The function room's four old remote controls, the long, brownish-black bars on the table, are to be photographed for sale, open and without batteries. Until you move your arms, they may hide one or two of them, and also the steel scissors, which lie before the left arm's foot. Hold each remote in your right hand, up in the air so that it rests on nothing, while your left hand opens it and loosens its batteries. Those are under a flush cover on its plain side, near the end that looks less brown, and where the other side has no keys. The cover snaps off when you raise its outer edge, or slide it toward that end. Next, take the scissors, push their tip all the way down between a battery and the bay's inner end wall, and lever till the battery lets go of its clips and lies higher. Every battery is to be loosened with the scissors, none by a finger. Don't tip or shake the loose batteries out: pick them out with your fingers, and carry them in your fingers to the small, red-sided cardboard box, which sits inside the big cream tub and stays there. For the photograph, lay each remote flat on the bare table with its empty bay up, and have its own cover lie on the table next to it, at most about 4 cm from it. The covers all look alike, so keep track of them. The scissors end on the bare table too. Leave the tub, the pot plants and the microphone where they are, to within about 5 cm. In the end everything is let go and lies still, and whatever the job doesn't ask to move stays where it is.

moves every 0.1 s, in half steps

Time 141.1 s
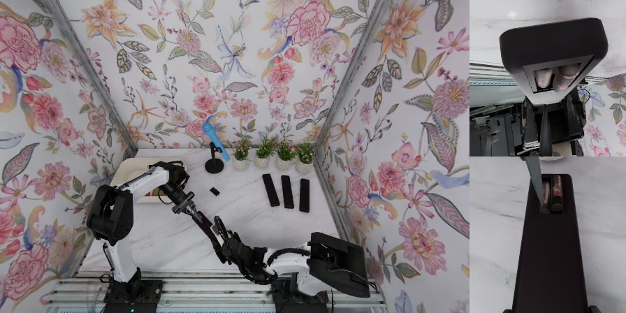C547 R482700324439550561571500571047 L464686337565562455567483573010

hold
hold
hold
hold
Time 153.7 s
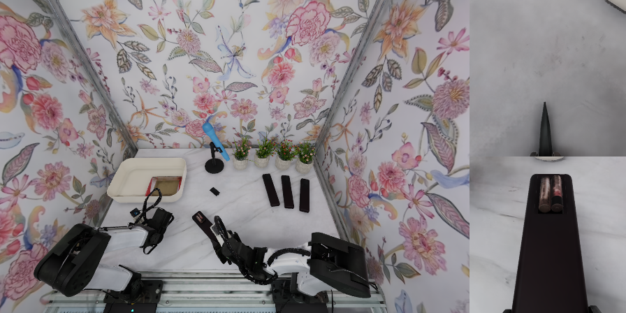C547 R482700324439550561570500571047 L397718339441567545565506576010

L495490525520498504492
L496492514514498504492
L497492509509498503492
L495492506509498503492
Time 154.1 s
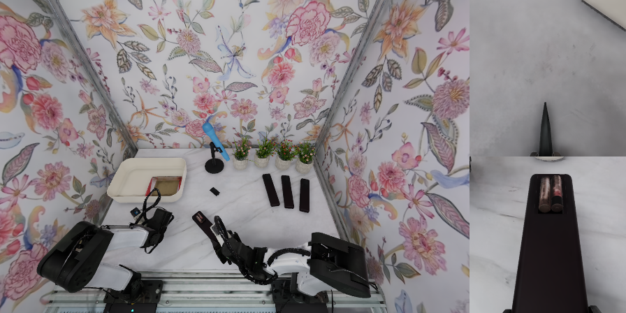C547 R482700324439550561570500571047 L397719342441565548565502576010

L495492504508498504492
L495492504508498504492
L494492502506498505492
L494492502504498505492
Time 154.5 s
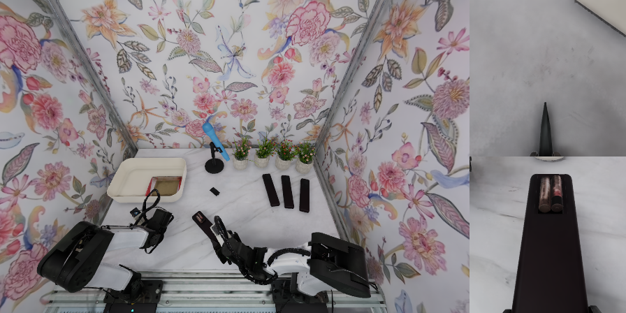C547 R482700324439550561570500571047 L397718342441564550565500576010

L496494501
L498494501
L498496501
hold
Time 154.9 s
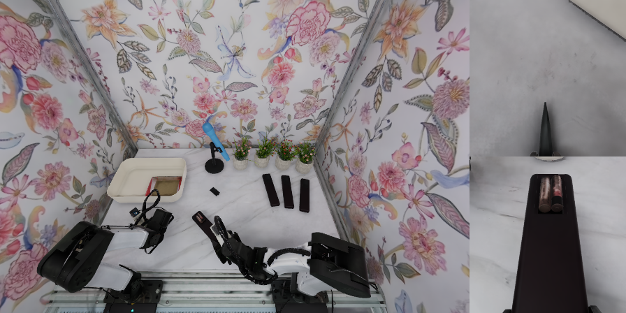C547 R482700324439550561570500571047 L396718342439562550564501577010

hold
hold
L501502497498502501540
L499502492494502502540
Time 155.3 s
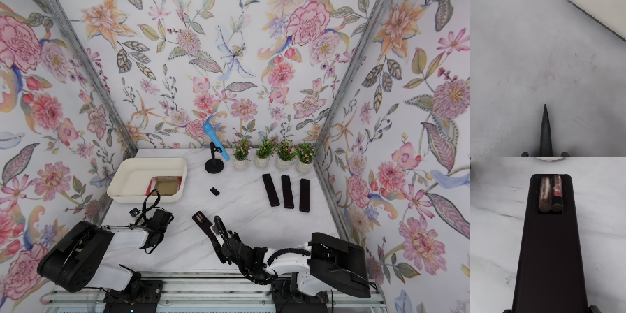C547 R482700324439550561570500571047 L396718342439562550564501577034

L502468493494504500538
L506434492491506499511
L539410496480526498505
L568408497467544496500
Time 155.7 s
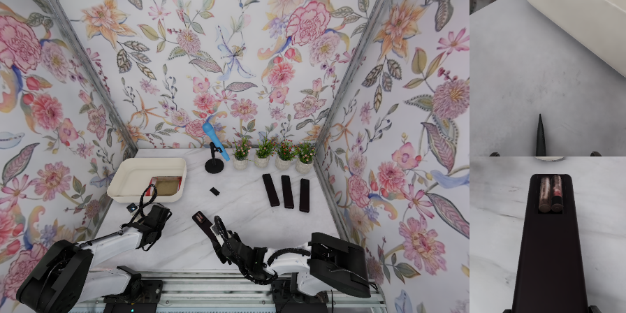C547 R482700324439550561570500571047 L397708343441561552566500575058

L594428485447564498500
L600442472437572499500
L608454470430578499500
L614460468430582497500
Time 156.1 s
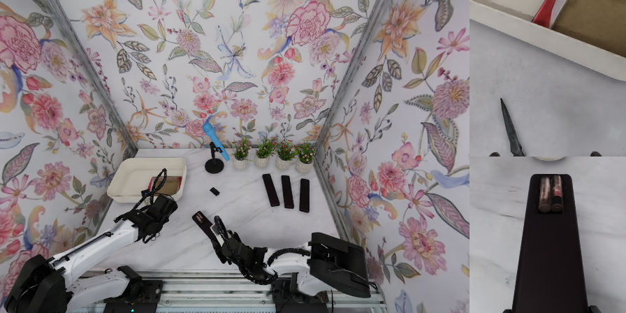C547 R482700324438550561570500571047 L416693345462574556589513544058

L618474469428588498500
L624488467426592498500
L626502466428594498500
L628508468430594497500
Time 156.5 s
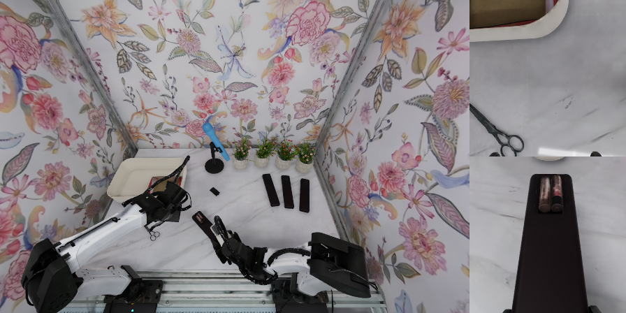C547 R482700324438550561570500571047 L434689344482589542598521497058

L630510467431594495500
L631510469431594493500
L632508466432594490500
L629506463432594490500
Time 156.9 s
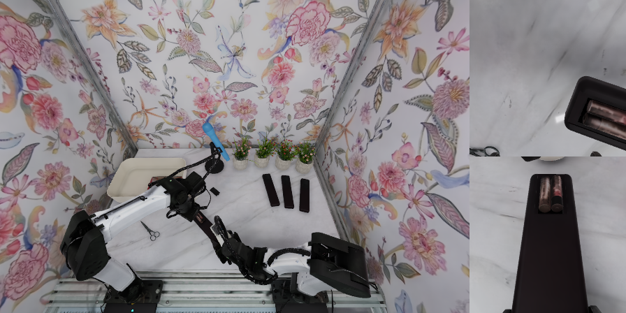C547 R482700324438550561570500571047 L454691345495598518585514449058

L588504461446568490500
L546500460463540491500
L513496460477518493500
L505492471483508493500
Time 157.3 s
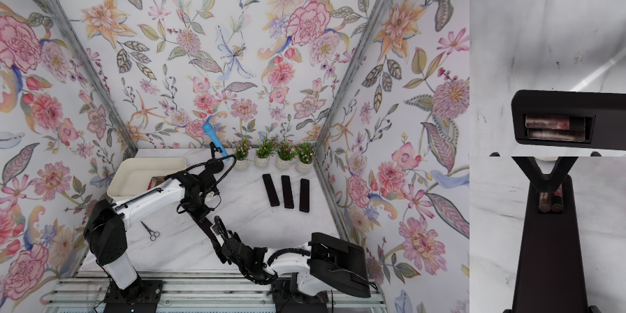C547 R482700324438550561570500571047 L461692342497600504572505430058

L508492481487504494500
L509492482489502493500
L509490489494502494500
L508492493496500495500
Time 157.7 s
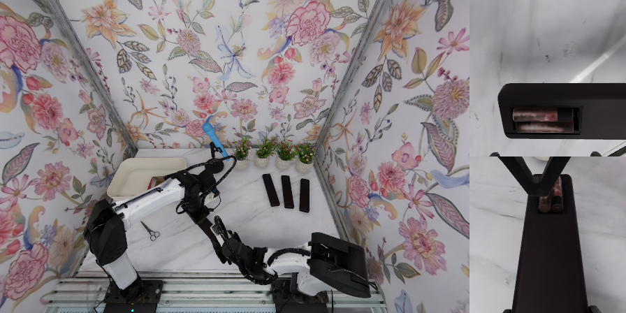C547 R482700324438550561570500571047 L462692340499600500570501429058

L506494498
L504496501
hold
hold
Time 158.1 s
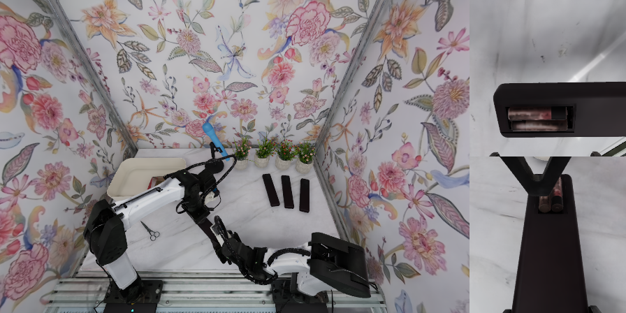C547 R482700324438550561570500571047 L463691340501600499570499429058

hold
L499514509
L501528516
L501536516
L498544513
L496548508
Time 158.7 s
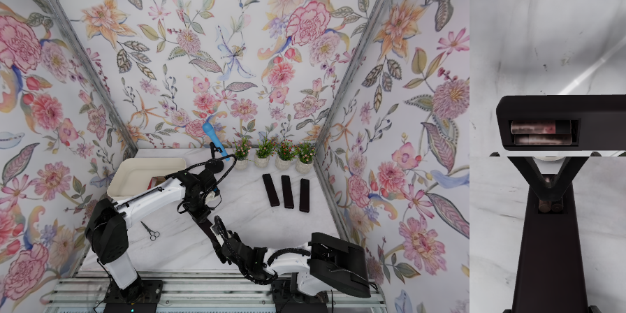C547 R482700324438550561570500571047 L463693341502600500571499429058

L495546504
L495536504
L495528504
L494524502
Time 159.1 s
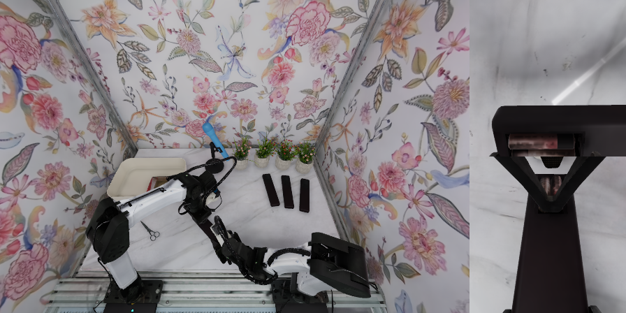C547 R482700324438550561570500571047 L464696342502600500571499429058

L492522501
L492522501
L491522499
L494518500
